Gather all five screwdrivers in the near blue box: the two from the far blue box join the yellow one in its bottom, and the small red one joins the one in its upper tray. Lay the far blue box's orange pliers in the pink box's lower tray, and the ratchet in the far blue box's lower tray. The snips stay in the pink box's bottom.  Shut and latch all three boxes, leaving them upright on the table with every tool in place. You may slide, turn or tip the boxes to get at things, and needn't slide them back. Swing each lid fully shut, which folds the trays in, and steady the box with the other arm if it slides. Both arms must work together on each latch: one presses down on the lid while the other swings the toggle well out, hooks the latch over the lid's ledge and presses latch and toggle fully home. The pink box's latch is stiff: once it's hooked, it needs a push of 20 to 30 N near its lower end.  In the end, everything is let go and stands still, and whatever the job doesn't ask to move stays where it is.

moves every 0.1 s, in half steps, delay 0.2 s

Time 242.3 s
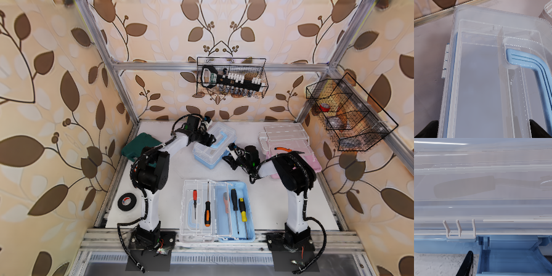C551 R525713385426539554560504580019 L505692403556568547577480439079

R558504477504510501500 L479586469477504514490
R572508470500508500500 L481586468477504514490
R578502470500508500500 L481586468477506514490
R572488476498506494519 L481586468477506514490
R560484476494504489519 L483586468477506514490
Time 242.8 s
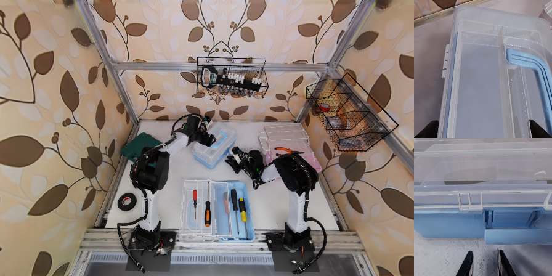C551 R531713380426535557561502579019 L505692403556568547577480439079

R548482480491502486510 L483586468477506514490
R543498477484502484525 L483586468477506514490
R540520474478502484525 L481586468477506514490
R537530477476504485513 L481586468477506514490
R534524480479504486500 L483586468477506514490
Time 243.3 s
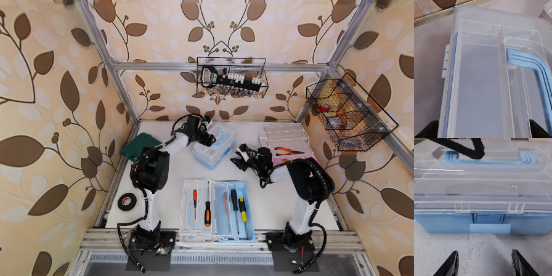C551 R538704379427535558562498579055 L505692403556568547577480439079

R534516487483504487500 L483586468477506514490
R534510489485504488500 L483586468477506514490
R532508489485504488500 L483586468477506514490
R528514489486504490500 L483586468477506514490
R523518488489504491500 L483586468477506514490
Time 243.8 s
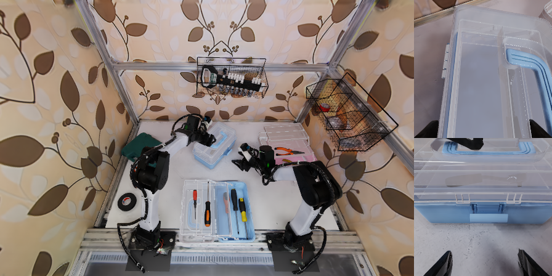C551 R541703378429542556562500579061 L505692403556568547577480439079

R523522488489504493500 L483586468477506514490
R522522491490504495500 L483586468477506514490
R522518491492504494500 L483586468477506514490
R521518493492504494500 L483586468477506514490
R516514492492504496500 L481586468477506514490
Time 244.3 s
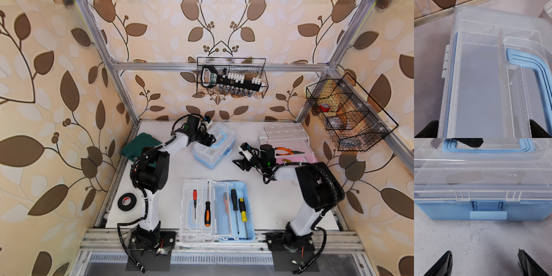C551 R542703377429545555561500579061 L505692403556568547577480439079

R510512492495504497500 L483586468477506514490
R506510494 L483586468477506514490
R504510494 L483586468477506514490
R505510496 L483586468477506514490
R504506499 L483586468477506514490
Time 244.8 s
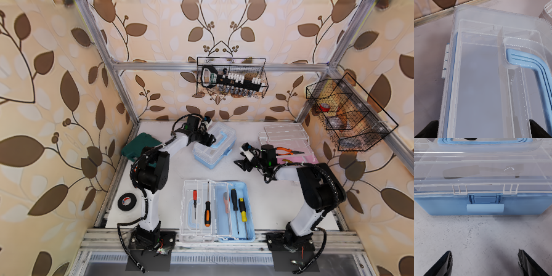C551 R544704376431547554562501578061 L505692403556568547577480439079

L483586468477506514490
L483586468477506514490
L483586468477506514490
L483586468477506514490
L481586468477506514490
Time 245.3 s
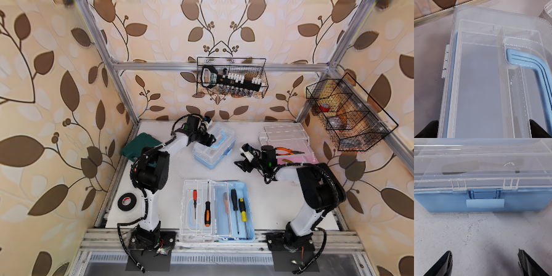C551 R544705376432548555563501578061 L505692403556568547577480439079

R480496517506498506500 L483586468477506514490
R462494532510498511500 L483586468477506514490
R466496532510498511500 L483586468477506514490
R458494537511498513500 L483586468477506514490
R456484540513500515500 L483586468477506514490
R453482543514500516500 L483586468477506514490
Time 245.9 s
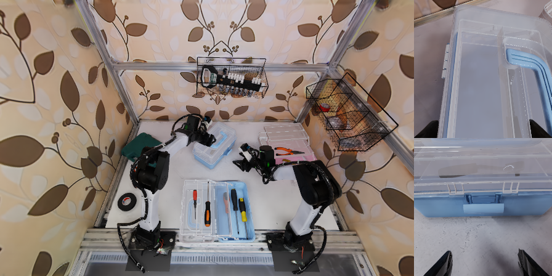C551 R542706378430545556563502578061 L505692403556568547577480439079

R463484535513500513500 L483586468477506514490
R470488531509500510500 L483586468477506514490
R472488530506500506500 L483586468477506514490
R471492528506500504500 L483586468477506514490
R476496523 L483586468477506514490
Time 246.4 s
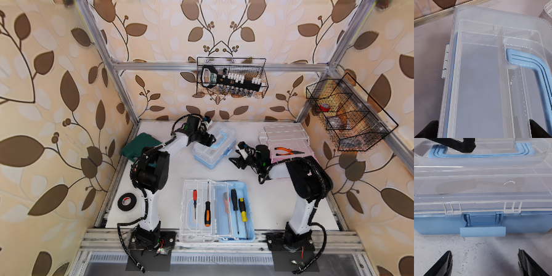C551 R537705383428538558563501578061 L505692403556568547577480439079

R477502518 L483586468477506514490
R477504518 L483586468477506514490
R473504521 L483586468477506514490
R475504521 L483586468477506514490
R480504517 L483586468477506514490
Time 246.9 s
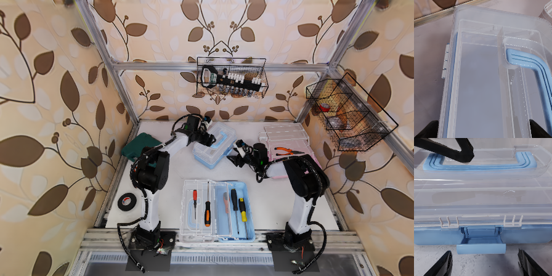C551 R534705385428537559563501577061 L505692403556568547577480439079

R485504511 L483586468477506514490
R486504509 L483586468477506514490
R486504509 L481586468477506514490
R488502508 L483586468477506514490
R493498504 L483586468477506514490
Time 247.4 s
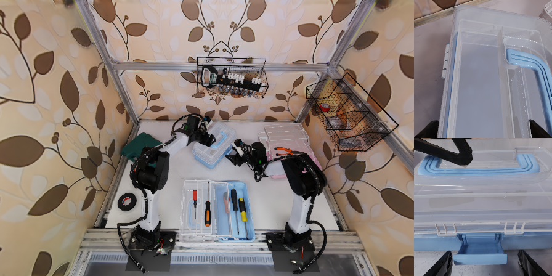C551 R532705387428537559563501577061 L505692403556568547577480439079

R497496503 L483586468477506514490
L483586468477506514490
L483586468477506514490
L483586468477506514490
L483586468477506514490
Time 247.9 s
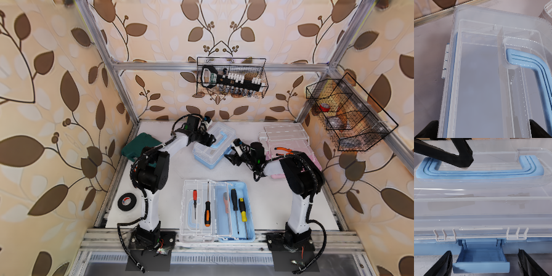C551 R531705388427536559563501578061 L505692403556568547577480439079

L483586468477506514490
L481586468477506514490
L483586468477506514490
R499502498500498500490 L483586468477506514490
R499502496500498500490 L483586468477506514490
R497502497500498500487 L483586468477506514490
R499500496500500500492 L483586468477506514490
L483586468477506514490
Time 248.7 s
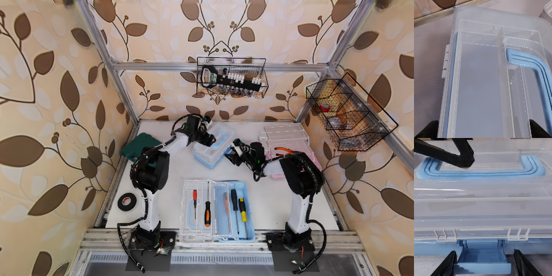C551 R531705387427536558563501578051 L505692403556568547577480439079

L483586468477506514490
L483586468477506514490
L483586468477506514490
R505500496496500493500 L483586468477506514490
R509498495490500489500 L483586468477506514490
R510494492485500482500 L483586468477506514490
R513492489482500477500 L483586468477506514490
R517490488479500475500 L483586468477506514490
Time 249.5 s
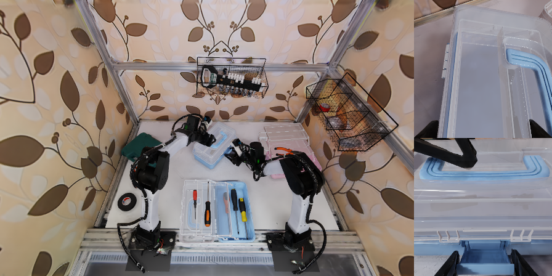C551 R530705387427538557562501578047 L505692403556568547577480439079

R517486488479502475500 L483586468477506514490
R517482488479502475500 L483586468477506514490
R515480489479500475500 L483586468477506514490
R514476491481500475500 L483586468477506514490
R514472491482500477500 L483586468477506514490
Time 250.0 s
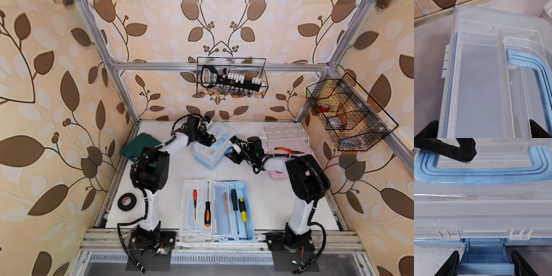C551 R531704387433552553562501578047 L505692403556568547577480439079

R512468492482500477500 L483586468477506514490
R510464492482500478500 L483586468477506514490
R507462496483500480500 L483586468477506514490
R502462499485500480500 L483586468477506514490
R501470502490500489500 L483586468477506514490
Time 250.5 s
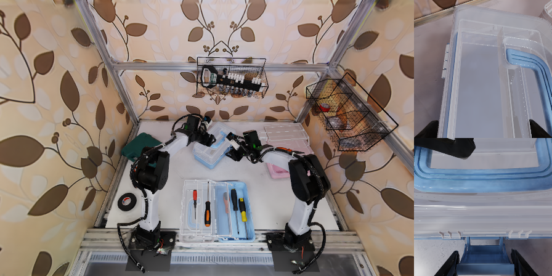C551 R532702386444569545563501578047 L505692403556568547577480439079

R501480502494500494500 L483586468477506514490
R503492501 L485586467477506514490
R506502498 L485586467477506514490
R508504497497500497517 L485586467477506514490
R508504497497500497517 L485586467477506514490
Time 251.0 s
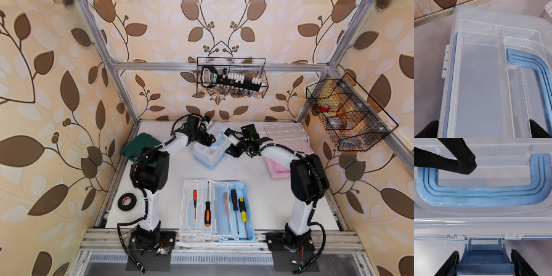C551 R531697387447574542563501578047 L505692403556568547577480439079

R507504496497500497511 L485586467477506514490
R505504496 L485586467477506514490
R503504497 L485586467477506514490
L485586467477506514490
L485586467477506514490
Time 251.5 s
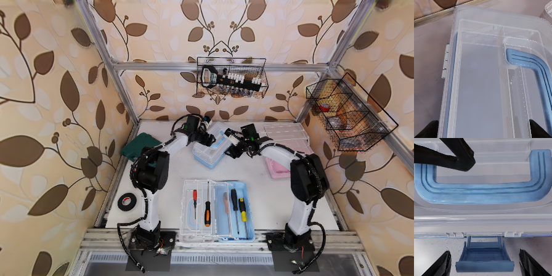C551 R531697386449575541563501578064 L505692403556568547577480439079

L485586467477506514490
R513496487508498512500 L485586467477506514490
R525492479515500520500 L485586467477506514490
R525490475515498520500 L485586467477506514490
R520468483523498524500 L485586467477506514490
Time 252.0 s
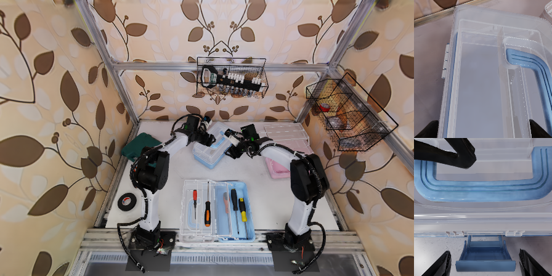C551 R532699385448575541563501578064 L505692403556568547577480439079

R506448494528496529500 L485586467477506514490
R507452489529496530500 L485586467477506514490
R506460492523496526500 L485586467477506514490
R500466494527496529479 L485586467477506514490
R496470495531496536479 L485586467477506514490
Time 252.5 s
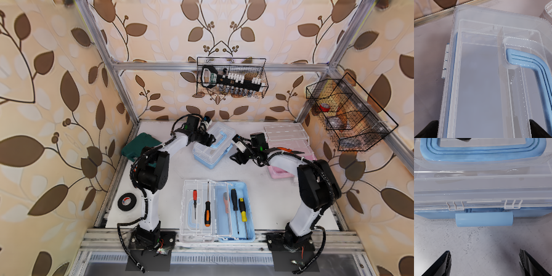C551 R539700381441567546563502577064 L505692403556568547577480439079

R496472493528498533488 L485586467477506514490
R497466497531498536480 L485586467477506514490
R494458502537498541481 L485586467477506514490
R494462502533498535490 L485586467477506514490
R494468500523498526500 L485586467477506514490
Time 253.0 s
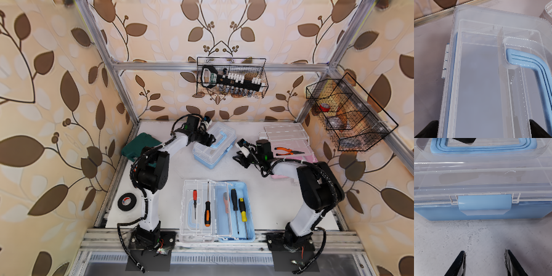C551 R540702379433552553563502578029 L505692403556568547577480439079

R491468503516496518500 L485586467477506514490
R493472498511496513500 L485586467477506514490
R496484495505498509500 L485586467477506514490
R499492492503498508500 L485586467477506514490
R499496492 L485586467477506514490
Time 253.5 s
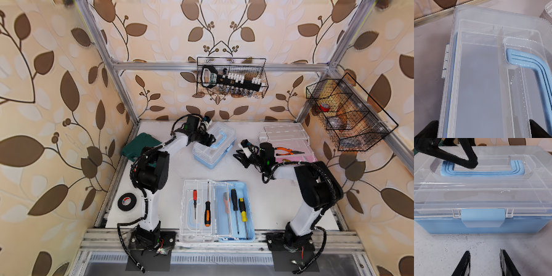C551 R540698380428538558563500578025 L505692403556568547577480439079

R500498494 L485586467477506514490
L485586467477506514490
L485586467477506514490
L485586467477506514490
L485586467477506514490
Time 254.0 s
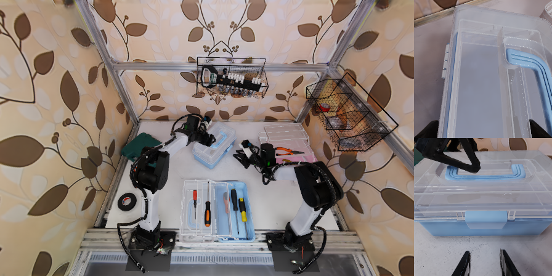C551 R539698380426535558562501579025 L505692403556568547577480439079

L485586467477506514490
L485586467477506514490
R489498510 L485586467477506514490
R477496520 L485586467477506514490
R468494532 L485586467477506514490
R463492540 L485586467477506514490
R463494535 L485586467477506514490
R468496530 L485586467477506514490
R475500527497504497500 L485586467477506514490
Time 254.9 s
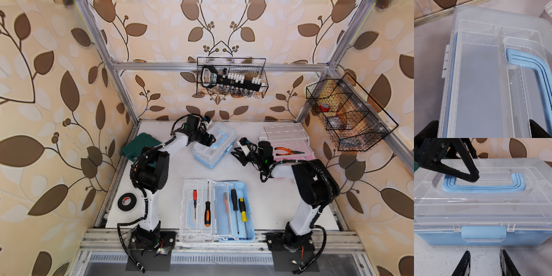C551 R536696383425534558561501579025 L505692403556568547577480439079

R477502525494504496500 L485586467477506514490
R476504523494504496500 L485586467477506514490
R476504523495504497500 L485586467477506514490
R482508516495502497500 L485586467477506514490
R489510512495502497500 L485586467477506514490
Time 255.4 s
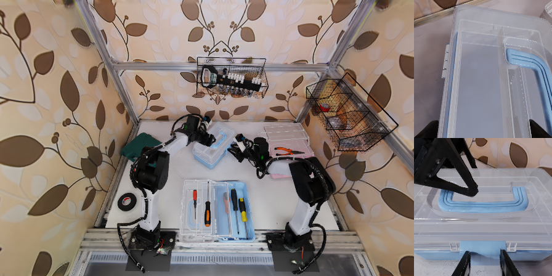C551 R532694387426533558561500579025 L505692403556568547577480439079

R499498504 L485586467477506514490
R504484501 L485586467477506514490
R499470504504502505500 L485586467477506514490
R493454511513502513500 L485586467477506514490
R482454516515502514500 L485586467477506514490
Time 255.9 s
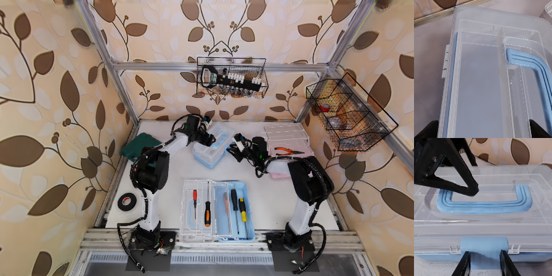C551 R531695387426535557562502579025 L505692403556568547577480439079

R475464521512502511500 L485586467477506514490
R480478517508500506500 L485586467477506514490
R484486514 L485586467477506514490
R487498513 L485586467477506514490
R489508510 L485586467477506514490
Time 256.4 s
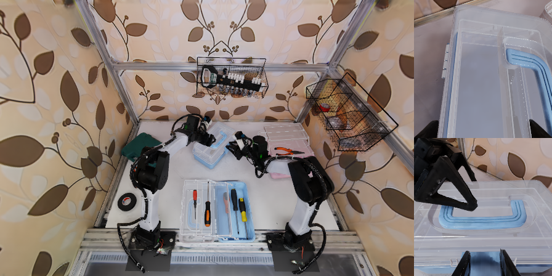C551 R529690389425529559562502578025 L505692403556568547577480439079

R489516510 L485586467477506514490
R490520508 L485586467477506514490
R490514508 L485586467477506514490
R493516504 L485586467477506514490
R494520502 L485586467477506514490
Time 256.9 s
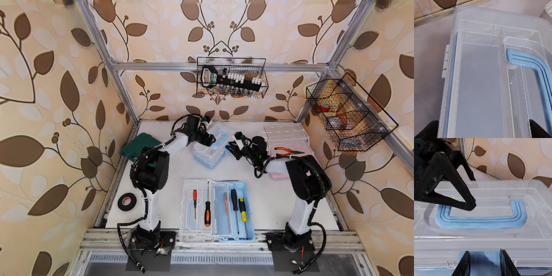C551 R529691390424528559562501578025 L505692403556568547577480439079

R494520500 L485586467477506514490
R496526499 L485586467477506514490
R496530499 L485586467477506514490
R496532499 L485586467477506514490
R495530497 L485586467477506514490
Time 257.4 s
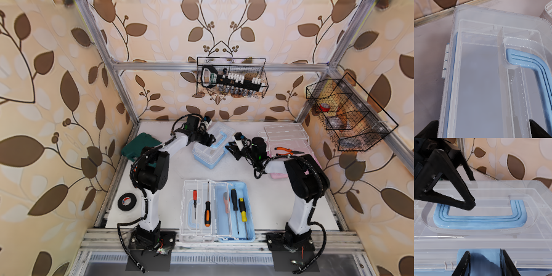C551 R529692390424526560562500578025 L505692403556568547577480439079

R497528497495502497500 L485586467477506514490
R496524499 L485586467477506514490
R496520499 L485586467477506514490
R496520499 L485586467477506514490
R496518499 L485586467477506514490
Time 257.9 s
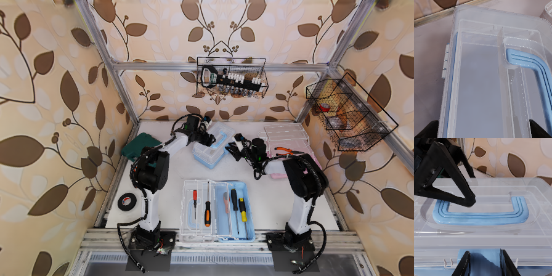C551 R529694390424525560562500578025 L505692403556568547577480439079

R496516499 L485586467477506514490
R497510499 L485586467477506514490
R499506498 L485586467477506514490
R500500500 L485586467477506514490
L485586467477506514490
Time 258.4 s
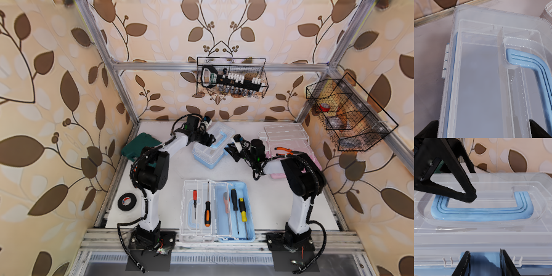C551 R528696390424527560562501578025 L505692403556568548577480439079

L485586467477506514490
L485586467477506514490
R516494491497500497500 L485586467477506514490
R529490480494500494500 L485586467477506514490
R548488465490500489500 L490562476484504509490
R558480458491498486500 L493538485491502503490
R560476459493494485500 L495518491496500499490
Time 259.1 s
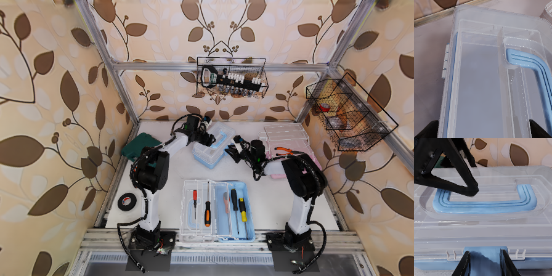C551 R529698387425531559563503578025 L505692403556568548577480439079

R557482456492488484500 L497498497501496496490
R538498468495476485500 L490498489501486496490
R522508482496464487500 L485496480501476496490
R503510501497454492500 L485496473501470496490
R490502516503446495500 L491496472503470495490
